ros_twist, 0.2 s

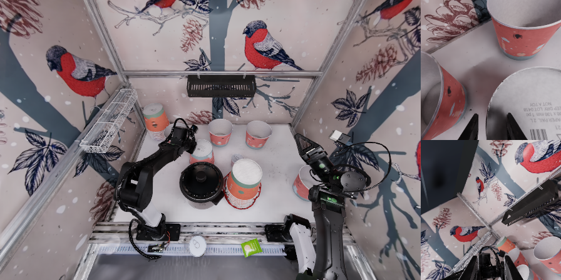R 220 -253 439, 78 51 35, 59 -44 -68, 27. L 435 166 146, 69 -30 -66, -49 -86 -13, 27. Camera -152 55 849, 66 1 -75, 1 -100 0

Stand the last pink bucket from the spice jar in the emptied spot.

right_twist: {linear: {x: 0.000, y: 0.000, z: 0.000}, angular: {x: 0.00, y: 0.00, z: 0.00}}
right_gripper: {position: 0.027}
left_twist: {linear: {x: 0.004, y: 0.010, z: 0.002}, angular: {x: -0.02, y: -0.01, z: 0.01}}
left_gripper: {position: 0.001}
